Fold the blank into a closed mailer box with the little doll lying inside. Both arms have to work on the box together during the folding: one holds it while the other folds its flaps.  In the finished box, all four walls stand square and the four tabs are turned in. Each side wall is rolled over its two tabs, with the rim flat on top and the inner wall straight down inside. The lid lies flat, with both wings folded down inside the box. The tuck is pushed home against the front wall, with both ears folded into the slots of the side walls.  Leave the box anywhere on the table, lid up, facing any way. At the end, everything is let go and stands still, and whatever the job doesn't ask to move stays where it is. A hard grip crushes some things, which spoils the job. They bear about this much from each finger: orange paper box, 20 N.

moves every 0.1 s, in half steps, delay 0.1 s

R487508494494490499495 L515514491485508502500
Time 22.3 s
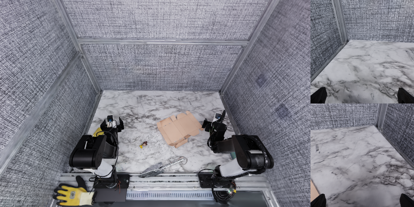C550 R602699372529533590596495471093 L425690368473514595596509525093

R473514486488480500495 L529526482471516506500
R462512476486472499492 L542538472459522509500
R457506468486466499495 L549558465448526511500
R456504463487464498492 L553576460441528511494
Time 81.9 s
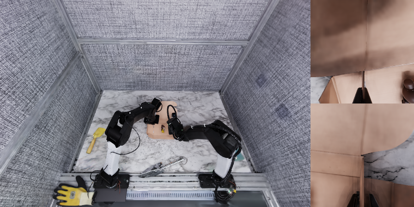C550 R533719371495573568599495512016 L495715374510598517598493484002

R497488495479500504500
R500486496474500504500
R500484496468502505500
R501484497466502507500
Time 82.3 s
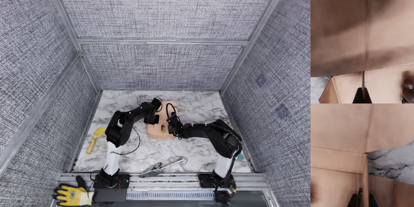C550 R532719370495580560599497514016 L495715374510598517598493484002

R501484494466502507500
R502490492465502505500
R503496489462502502500
R504500488461502501500
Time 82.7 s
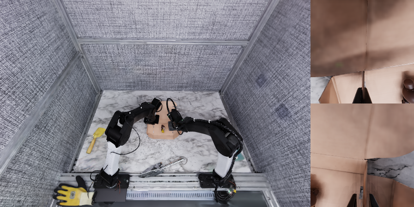C550 R532716371492587548599502514016 L495715374510598517598493484002

R506504487459502502500
R510506482458502500500
R508504483458502500500
R507502484460500499500
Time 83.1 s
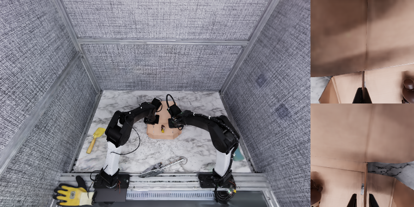C550 R532715371491594533599505513016 L495715374510598518598493484002

R505502490469500500500
R506502494481500500500
R504502500488502500500
R501498509494502501500
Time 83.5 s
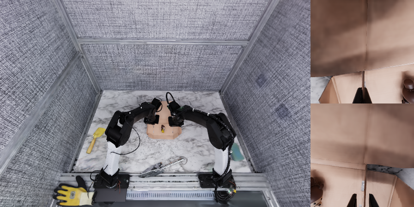C550 R532714370490597521599507511016 L495715374510598518598493484002

R499496514
R501498513
R502500508
R501502506497500499490
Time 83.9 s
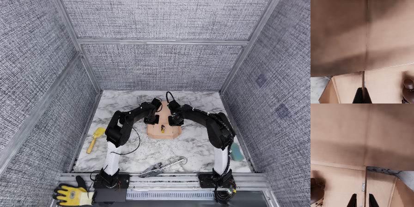C550 R532714371490597520599508511016 L495715374510598518598493484002

R501500506497500499490
R501500506
R501500506
R500500504
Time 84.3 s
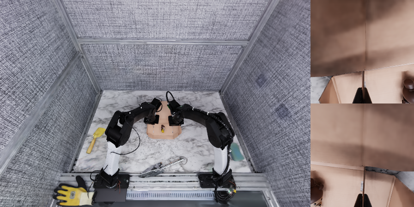C550 R532714371490598519599508511002 L495715374509598518599493484002

R498500504
R498500504
R498500504
R498500504
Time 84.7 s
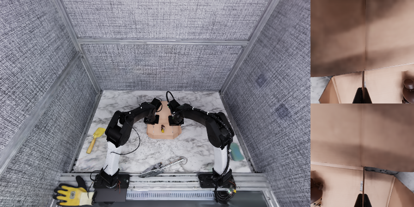C550 R532714371490598518599508511002 L495715374509598518599494484002

R498500504
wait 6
R495498515514502503500 L506496513512500497500
R491494527525504503500 L510492524526498496500
R492498521534504502500 L508496521533498496500
R496496512539504502500 L509494511537498496500
R494490501540502501500 L510492505539500495500
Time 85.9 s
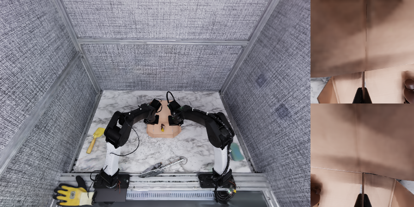C550 R532716374490596526599507511002 L494715375510596526599494484002

R494480501542504503500 L510492505540498496500
R494478501543504504500 L510488508542498495500
R496476500543504504500 L511488510542498495500
R493476500541504505500 L512486509542498495500
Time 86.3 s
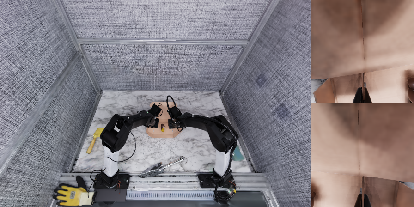C550 R532718373491590543599504513002 L494717374510591540598497483002

R493476500541504505500 L512486509544498494500
R494478494535504504500 L509488504537498496500
R495482489528504504500 L510490501530500496500
R495480489519502505500 L510490501521500496500
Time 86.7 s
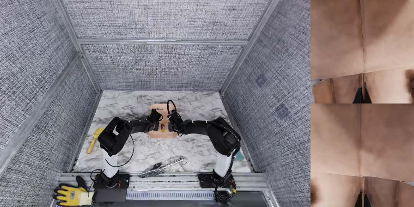C550 R532719373491582557599502513002 L494718373509584554598501482002

R495480489517502504500 L508490502521500496500
R495482489517502504500 L510490501521500496500
R495482489519500505500 L510490501523500495500
R494484487521500504500 L512492500523502495500
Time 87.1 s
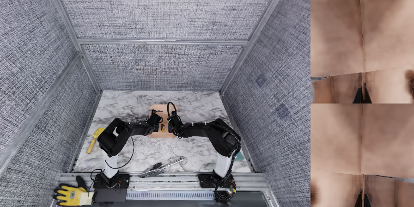C550 R532719373492577563599500512002 L494718373509579560599502483002

R494484487519500505500 L512492500523502495500
R494486487519500505500 L511492498523502495500
R495490484513498502500 L510496494518504498500
R496496479507498500500 L508500490512504500500
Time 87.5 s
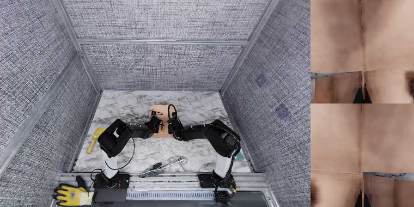C550 R532719372492571569599500511002 L495718373509574567599503484002

R498500478 L507504489507506500500
R498500478 L507504489504506500500
R496500479 L507504489503506501500
R496500479 L505504490503506501500
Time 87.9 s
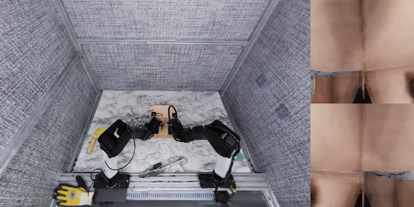C550 R532719372492570571599500511002 L495718373509572569599503485002

R496500479 L505504490503506501500
R497500480 L505504490503506501500
R497500480 L505504490501506502500
R497500480 L505504490
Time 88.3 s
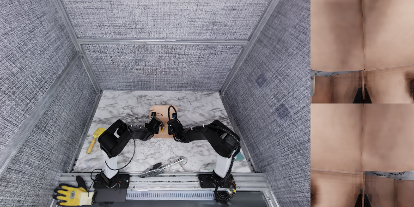C550 R532719372493569572599499511002 L495718372509571570599503484002

R499500484 L504504491
R498500489 L502502492
R499500494 L501502494
R498498497 L502502496
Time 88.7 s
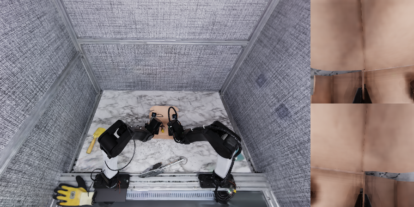C550 R532719370493569572599499511002 L495718372510570570598504483002

L502502496
L501502497
L501502497
hold
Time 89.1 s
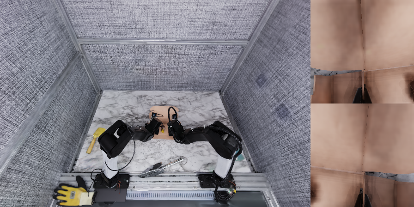C550 R532719370493570571599499511002 L495718372510570570598504483002

L501502497
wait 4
R494500501 L503502498
R494500501 L506502499
R494500501500498500519 L506502499500500500518
R494500501500498500519 L507502500500500500518
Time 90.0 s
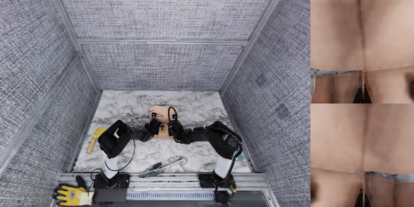C550 R532719369492570571599499512006 L496719371510571569598504482005

R498500504500500500510 L501498506502498499511
R504498507 L490494518504492500500
R507498507 L488494519506492501500
R510500508 L488494519507492500500
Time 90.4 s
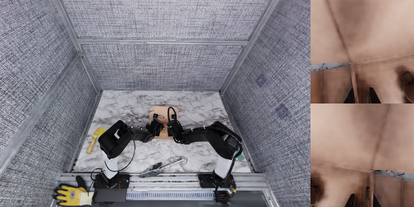C550 R530719369489570570599501514020 L498719369513573567598503478019

R516492495499506494500 L484486505504492502500
R522486482496506490500 L479480492500490504500
R525466468496506490500 L476456477500490504500
R525446461499506494500 L475434466502492503500
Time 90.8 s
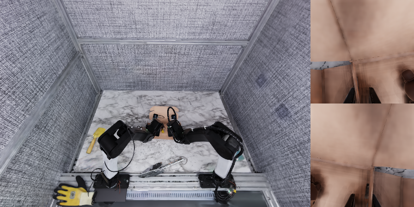C550 R530719367490572568599499515020 L497719368512574566598504479019

R520430467505516511500 L484420470508486486500
R519432474509524525500 L486426473510482470500
R529452475507532534500 L475452475505474462500
R539468476505536535500 L468468478500472458500
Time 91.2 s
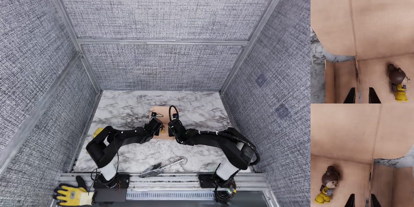C550 R530707362485570570599508513020 L496707364515571569598497482019

R537472477508536540500 L472466477503472451500
R530468477510534543500 L476460480510474447500
R523466472518530548500 L479458478517474443500
R515462472524528551500 L484458477520476441500
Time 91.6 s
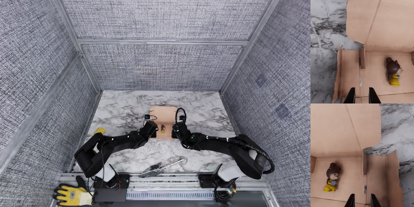C550 R534704356482567572597525501020 L492704357521568570597478492019

R516468464527526551500 L487464468522480440500
R516470462528526553500 L490466461523482441500
R519478462526528550505 L494472459521482442506
R521480469523530549505 L491474466520478445506
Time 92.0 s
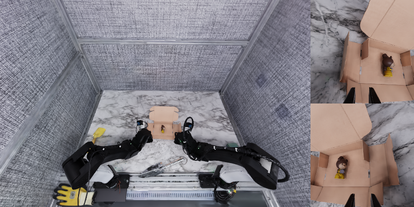C550 R535703347473557578589545498021 L488704349530558575590457497020

R520492483515534540500 L486484481515468451505
R524504493508538532500 L483496492508464455500
R519510505505540527500 L484502505504458460500
R522522510501540521500 L483514510500458465500
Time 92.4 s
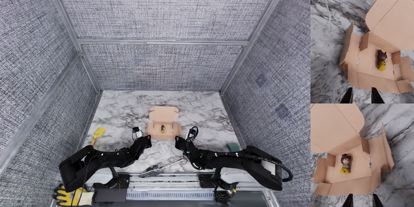C550 R536704341472550582580559491025 L487706343533550580581441504025

R523518511502534515500 L486510511502466473500
R520508513504532514500 L484506512501468476500
R514500515504530514500 L486504511502470477500
R511502514503528512500 L485506509502472480500
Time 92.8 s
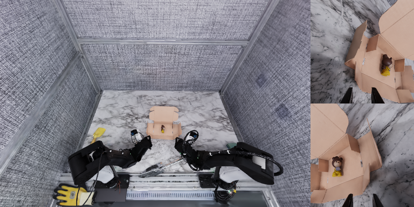C550 R537709341479551583575562480025 L487709344527550582574434516025

R511502514504526510500 L486506508500474481500
R512504512505520504500 L491504508503480486500
R511504510504516500500 L493504507504486491500
R508502509505512497500 L496504505502490496500
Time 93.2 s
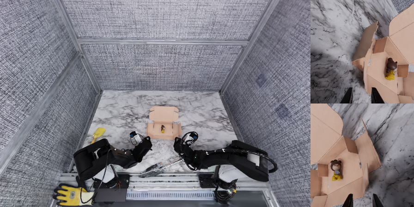C550 R537711341483552584571565474025 L486713343523551583569432523025

R508498509506512499500 L495496508504490495500
R511498510506512499500 L495492508505492497500
R514496508506512499500 L495492508505492497500
R513496510506510499500 L495492508505492497500
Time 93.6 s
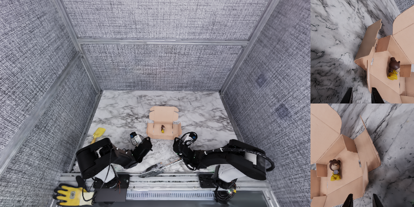C550 R536711341483552584571566473025 L486714343523552582569432524025

R513494510506510499500 L495492508505492497500
R513494510508510498500 L495492508505492497500
R512494509506508499500 L497492507505492497500
R509496506504506500500 L499490506505494497500
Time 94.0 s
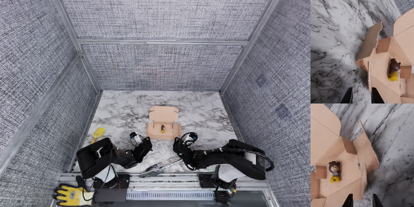C550 R537711342485551584571565472025 L485714343521552583568432525025

R503494505 L500492504505496497500
R502496503 L500494504
hold
hold
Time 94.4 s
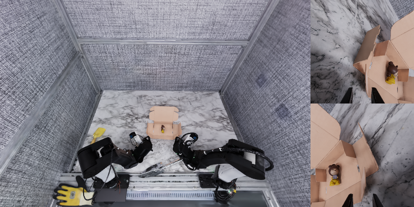C550 R537711342487550586570565472025 L485713344520549585567430525025

hold
hold
hold
R497500502500500504500 L503502501500504500500
R491496505502500511500 L507500503
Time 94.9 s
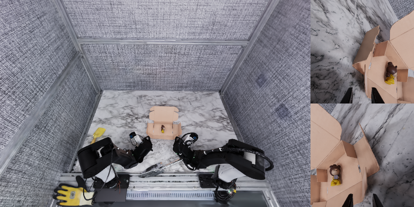C550 R537710343487550586570566472025 L485712344520549585567430525025

R495500508502502515500 L509500506
R501506509502502515500 L511500507500508500500
R500514512500500512500 L517500516502508499500
R499520514499496506500 L518500522501508497500
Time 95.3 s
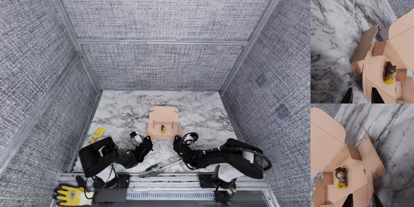C550 R537709345486546587565571473025 L486712345521548585566429524025

R494520518498494504500 L518502526502508499500
R492520517497492502500 L518502526502506499500
R490516513497492499500 L514506522502506499500
R488514512497492499500 L512506519
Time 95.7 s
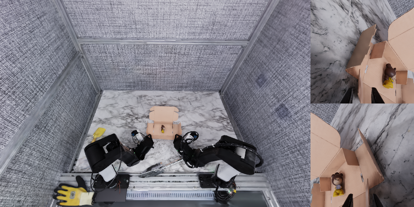C550 R537712348486546588563572471025 L488714348522548585566429523025

R489512509497494499500 L505506516500504500500
R492512510497496499500 L504506514498502501500
R494512509496496498500 L501506513
R494510506496496498500 L501506509
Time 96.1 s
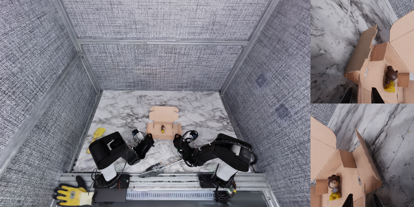C550 R538714350487547587563572471025 L489715350522548585566429523025

R492506502498494497500 L499506506
R492506498499494498481 L499502503499504503480
R492506498498494497481 L502502503498504501480
R493506497496494498492 L501502502498504501490
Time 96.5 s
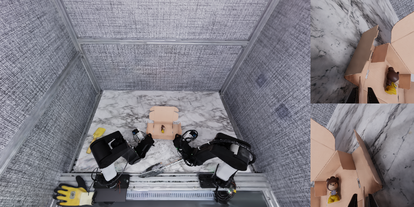C550 R538714350487547587563572470008 L489715351522548585566429524009

R493506497496494498500 L499504503
R493506497497494499500 L498504501
R493506497497494499500 L499504498
R496506498 L501504497
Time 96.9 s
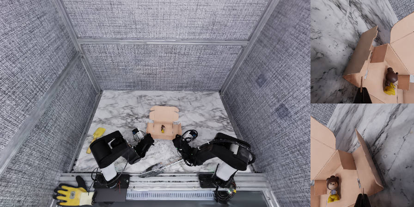C550 R538714350487547587564571471002 L489715352523548585566429523002

R495506496 L500504496
R496506498 L501504497
R498504497 L501504497
R499504498 L498504497
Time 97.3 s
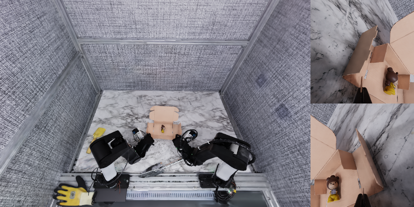C550 R537714351487547587564571471002 L489715352523548585566429523002

R498504497 L498504497
R501504497 L498504497
R501504497 L498504497
R501504497 L498504497
R501504497 L498504497
R501504497 L499504498
R501504497 L499504498
R501504497 L499504498
R501504497 L499504498
R501504497 L499504498
R502504499498500497500 L495508496497502518500
R503506498497500495500 L494510494496506535500
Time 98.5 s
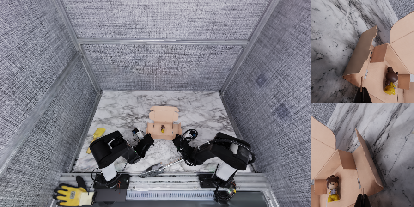C550 R537714351486547587564571471002 L489715352523548585567429523002

R503506501496500493500 L493510493496508547500
R500504504496498490500 L490512492497508553500
R497504507496496490500 L490510492498510558500
R495502508497492488500 L493508493499510559500
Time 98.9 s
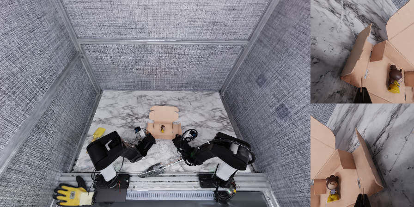C550 R537714351486548587565571471002 L490714352518552583579441520002

R499506506494490487500 L495510491497512560500
R500510504491490485500 L495512489494514560500
R501512502488490484500 L495512489491516557500
R502514499485490483500 L496514490489518558500
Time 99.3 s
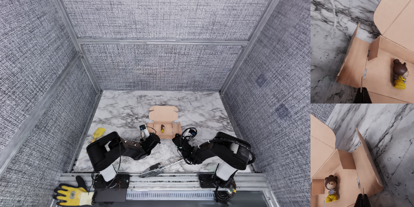C550 R537714352486549586567568472002 L491713353510556582592463514002

R504516495481490484500 L498516489483520557500
R507520493476492484500 L500518488481522556500
R506520491473492483500 L501518490479522553500
R508520490471492483500 L501520490478522551500
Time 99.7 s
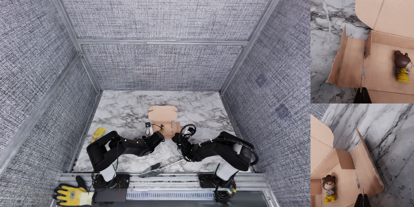C550 R536714353485554583570565470002 L493712353504563578599486506002

R512522488468492482500 L501522490473520545500
R512524485463492483500 L502522492472518538500
R513524483460494485500 L503522493467514527500
R513522483458494488500 L504522495466510517500
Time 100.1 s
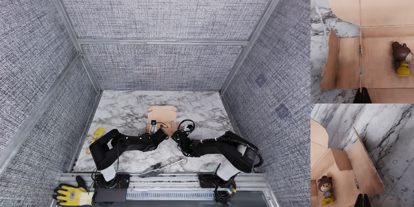C550 R536714355485564576573559465002 L495712353498571571600506497002

R515522482456496490500 L500522496462506507500
R515522479454496491500 L499522494460504504500
R514520477453496492500 L499522494457502503500
R515520479451498493500 L500522493457502503500
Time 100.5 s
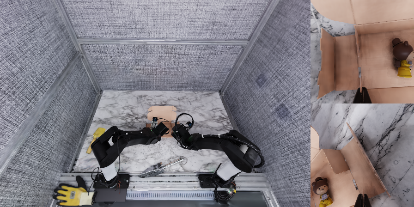C550 R535715356484576563574552457002 L495712354497582558599508493002

R516518481450500491500 L500522493455502504500
R517516482452500490500 L500522493454502502500
R517512485464500491500 L501518497468500501500
R514508489477500493500 L502516499479500501500
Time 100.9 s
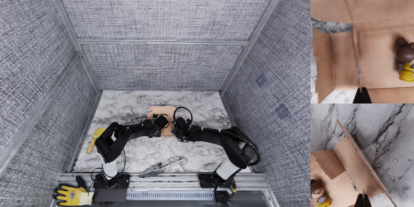C550 R535716356483587546574542447002 L495713355497591540599507491002

R514506492489500493500 L503512501491498501500
R513502502493502493500 L505510509
R512498509498504492500 L508508516
R512498509499504494500 L508508516502496499500
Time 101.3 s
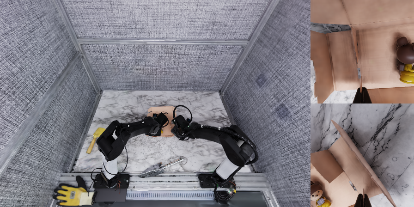C550 R535716356483590541574539445002 L495713355496594534599507491002

R512498509500504493500 L508508516
R511496507501504494500 L508506514
R511496507501504494500 L508506514
R511496507503504493500 L507506515
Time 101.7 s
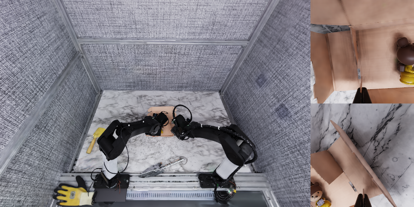C550 R535716356483590539574538445002 L495713355496594533599507491002

R511496507503504493500 L508508514
R511496507501502494500 L508506514
R510496505 L506506513
R510496505 L505506511
R508496505 L505506509
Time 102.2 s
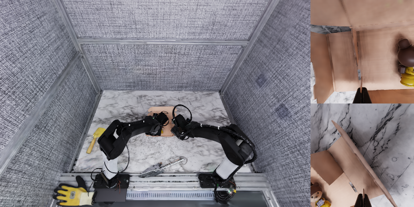C550 R535716356483591539574537444002 L495713356496594534599508491002

R506496506 L504506507
R506496506 L503504505
R503496505 L502504503
R503496505 L501504502
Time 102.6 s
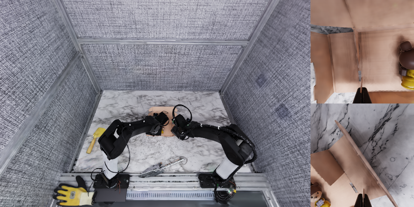C550 R535716356484591538575536444002 L495714356496594534599508491002

R503496505 L501504502
R501496506
R500496504
R498496504 L497504499
